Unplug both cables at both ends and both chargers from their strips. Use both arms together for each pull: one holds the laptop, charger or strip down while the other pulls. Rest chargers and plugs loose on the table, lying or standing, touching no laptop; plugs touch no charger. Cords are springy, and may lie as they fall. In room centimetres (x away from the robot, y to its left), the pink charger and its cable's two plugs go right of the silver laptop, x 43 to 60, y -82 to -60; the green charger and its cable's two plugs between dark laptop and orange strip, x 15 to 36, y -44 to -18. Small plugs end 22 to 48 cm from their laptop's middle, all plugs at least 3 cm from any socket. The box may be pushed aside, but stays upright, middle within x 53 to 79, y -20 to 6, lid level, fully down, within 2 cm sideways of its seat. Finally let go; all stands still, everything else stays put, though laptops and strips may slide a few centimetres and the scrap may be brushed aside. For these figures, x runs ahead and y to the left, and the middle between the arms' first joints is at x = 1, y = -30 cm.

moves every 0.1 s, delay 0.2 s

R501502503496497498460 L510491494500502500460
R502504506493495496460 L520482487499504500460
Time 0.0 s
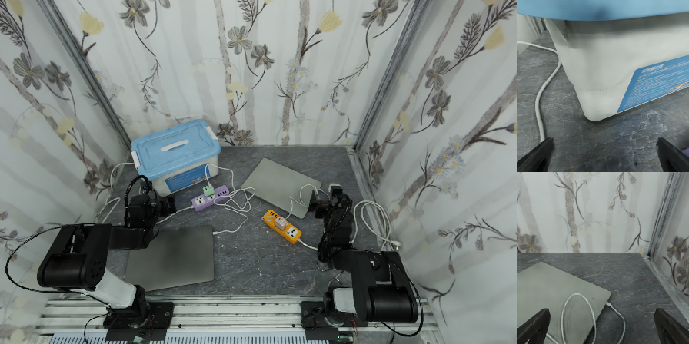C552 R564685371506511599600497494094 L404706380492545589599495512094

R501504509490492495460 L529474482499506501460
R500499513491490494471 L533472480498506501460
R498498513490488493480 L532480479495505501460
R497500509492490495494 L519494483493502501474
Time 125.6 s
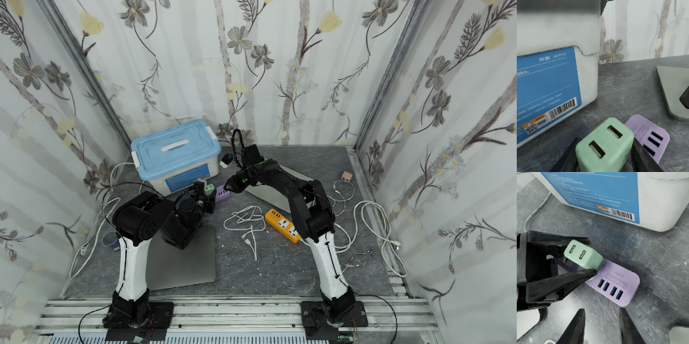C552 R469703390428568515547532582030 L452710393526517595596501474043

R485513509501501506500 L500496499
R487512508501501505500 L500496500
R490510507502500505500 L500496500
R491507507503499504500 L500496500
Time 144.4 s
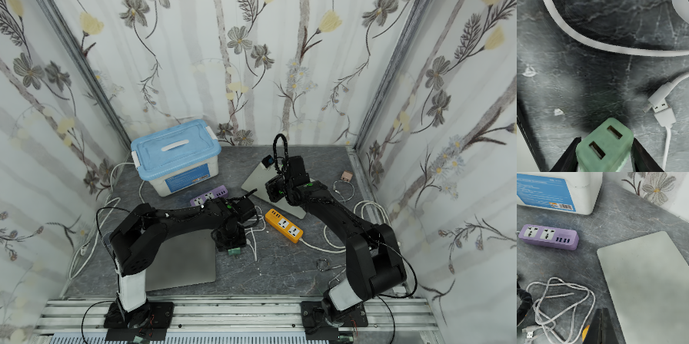C552 R509683377450566556576501565000 L480720331506600492598496518043

L491502489497499506490
L491502489497500505490
L491502491497500505490
L492502494497500504490
L493502496498499503490
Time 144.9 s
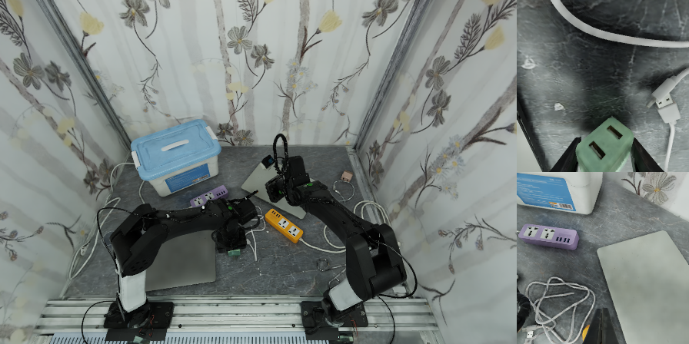C552 R509683377450566556576501565000 L479720329504600491598498518043

L494502498
L496502499
L497502499
L497502500500500501530
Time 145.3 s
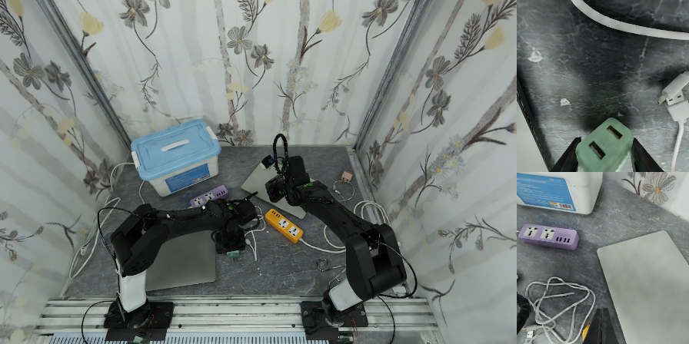C552 R509683377450566556576501565000 L478720328502599489598500519043

L497501500500500501530
L497501500500500501527
L504496505
L508493508503500496500
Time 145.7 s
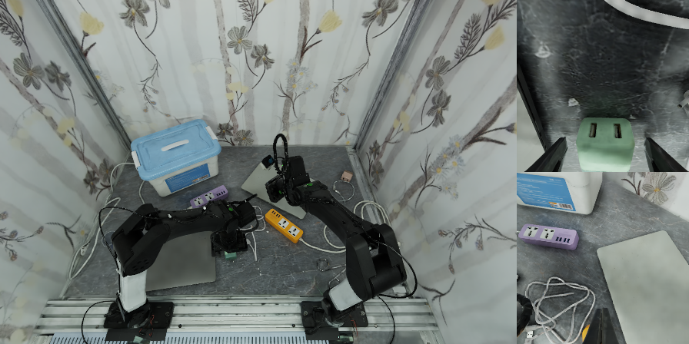C552 R509683377450566556576501565000 L475722326498599486598505519072

L508493507503500496500
L508493507503500496500
L508494507503500496500
L508494506503500496500
L505480505502500497500
L502467503
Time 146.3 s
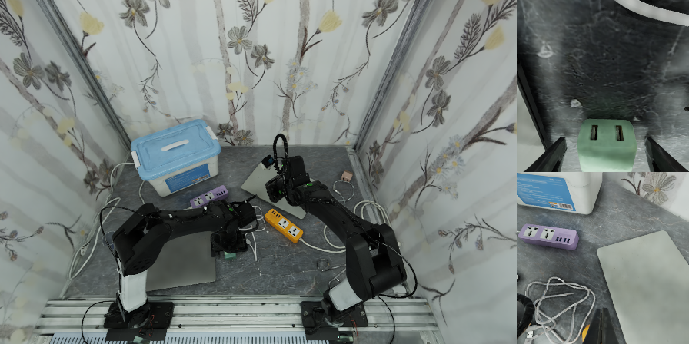C552 R509683377450566556576501565000 L477722327499599487598503519072

L491449504
L479438503
L464447504
L455461505497501503500
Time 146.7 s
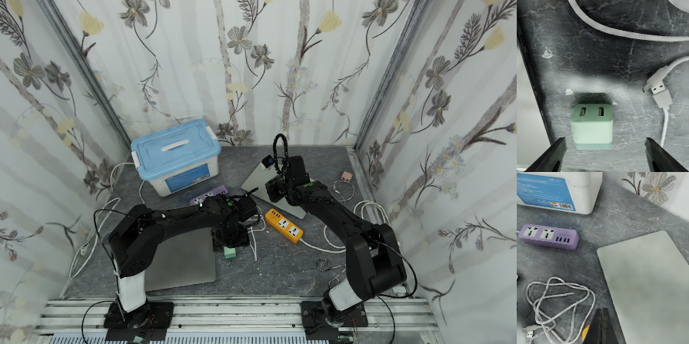C552 R509683377450566556576501565000 L478710330504600491598498519072

L451475503496502504500
L452482503496503504500
L456484503497503503500
L461487502497503503500
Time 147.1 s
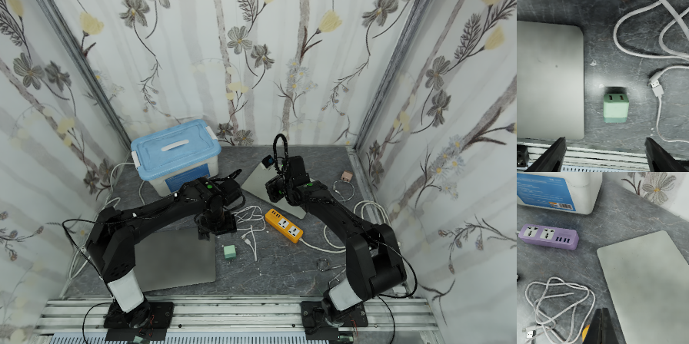C552 R509683377450566556576501565000 L466698335504600491598498521072

L467490500497504503500
L476494497497504503500
L480495497497503502500
L483494498498503501500
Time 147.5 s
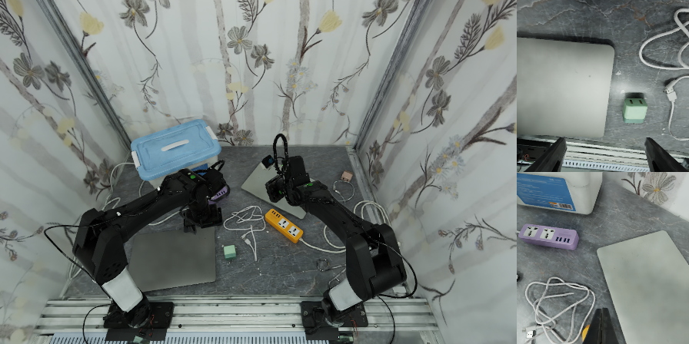C552 R509683377450566556576501565000 L456695338502600491598500521072

L483493499
L485493499
L487493498
L488493499
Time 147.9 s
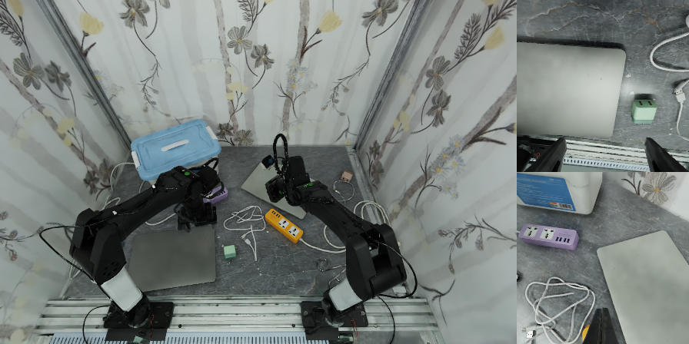C552 R509683377450566556576501565000 L452694339502599490598500520072

L488493499
L488493500
L491493499
L494494498
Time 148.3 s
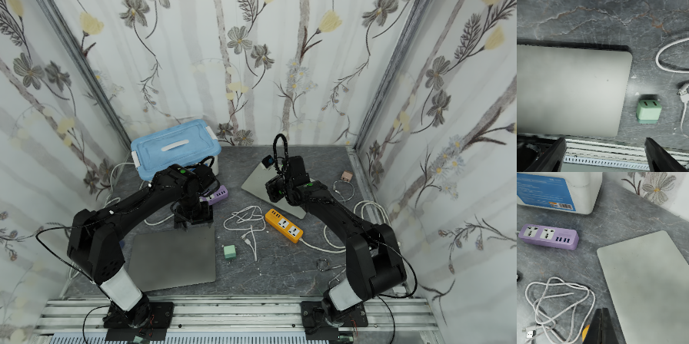C552 R509683377450566556576501565000 L450693339501599489598501519072

L496495497
L496496497
L496496497
L496496497
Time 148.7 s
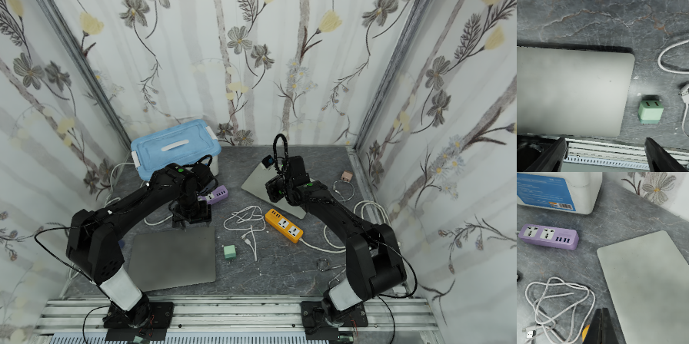C552 R509683377450566556576501565000 L449693340501599489598501518072

L497496497
L498498498
hold
hold
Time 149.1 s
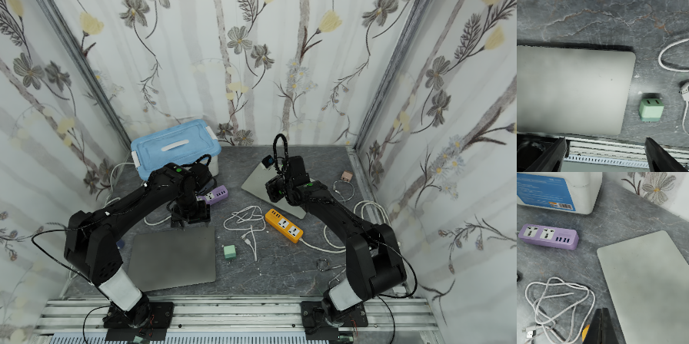C552 R509683377450566556576501565000 L448692339501599489598501518072

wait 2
R500500500500500500540
R500500500500500500540
R500500500501500500540
R500500500500500500533
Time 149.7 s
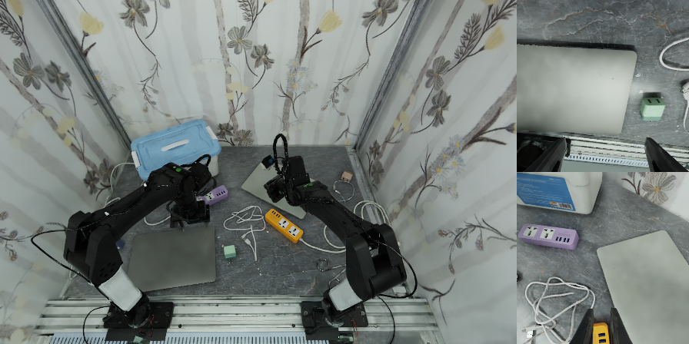C552 R509683377451566556576501565039 L448692339501599489598501518072

R499499500501500500525
R499497501501500501510
R499497501
R499497501
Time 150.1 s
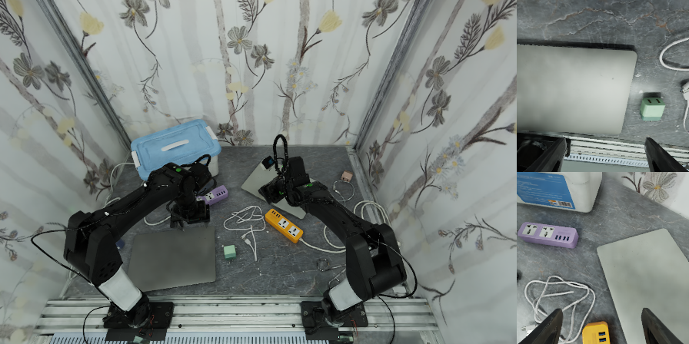C552 R510683376451567556576501565071 L448692339501599489598501518072

R499497501
R499497501
R499497500
R499498500
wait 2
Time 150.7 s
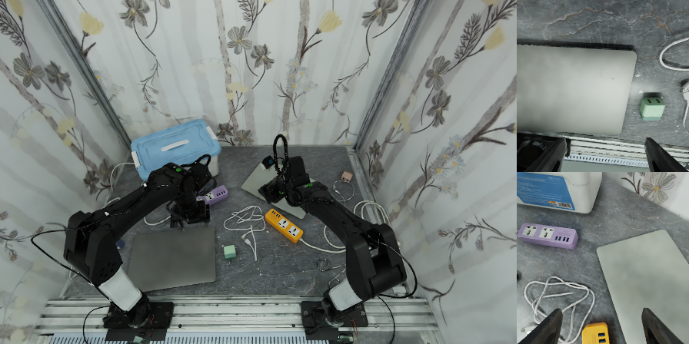C552 R509683377451566556576501565072 L448692339501599489598501518072

hold
hold
hold
hold
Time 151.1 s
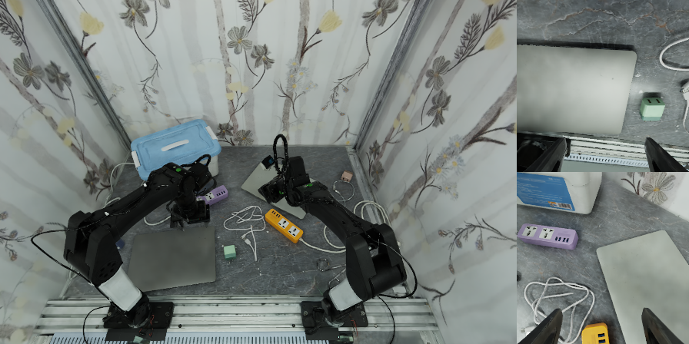C552 R509683377451566557576501565072 L448692339501599489598501518072

hold
hold
hold
hold
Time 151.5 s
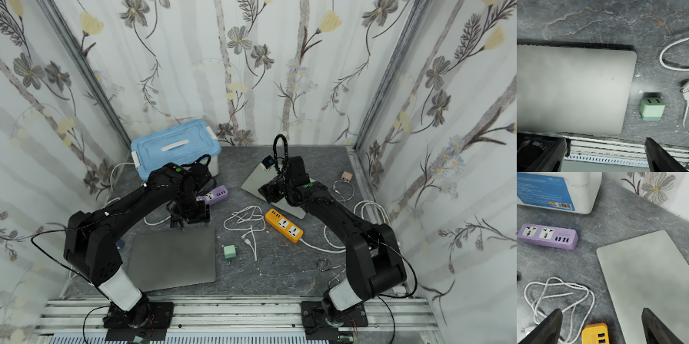C552 R509683377451566557576501565072 L448692339501599489598501518072

hold
hold
hold
hold
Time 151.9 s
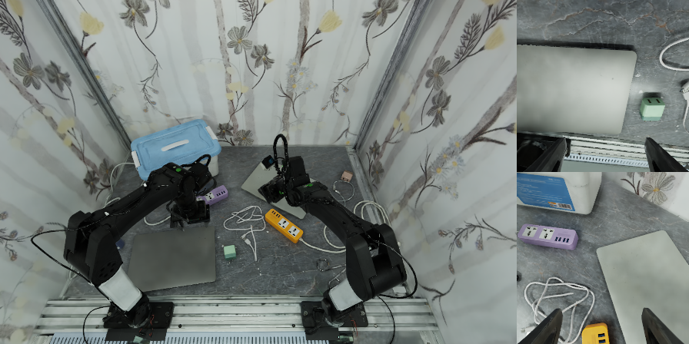C552 R509683377451566557576501565072 L448692339501599489598501518072

done
